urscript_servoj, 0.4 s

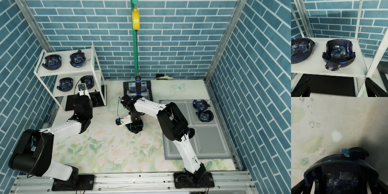R joints 43 129 100 -59 -4 -58, 311 2 28, -3 7 -100, 98 19 -1, 91. L joints -14 85 38 35 -28 -5, 434 274 212, 96 23 -18, 24 -97 -1, 90. Camera -148 -47 896, 62 -2 -78, -2 -100 1
servoj([0.7553, 2.2440, 1.7385, -1.0290, -0.0626, -1.0047]) # right
rq_move(4) # right
servoj([-0.2473, 1.4815, 0.6718, 0.6117, -0.4808, -0.0835]) # left
rq_move(7) # left

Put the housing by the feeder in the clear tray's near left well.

servoj([0.7553, 2.2441, 1.7385, -1.0289, -0.0627, -1.0013]) # right
rq_move(29) # right
rq_move(5) # left
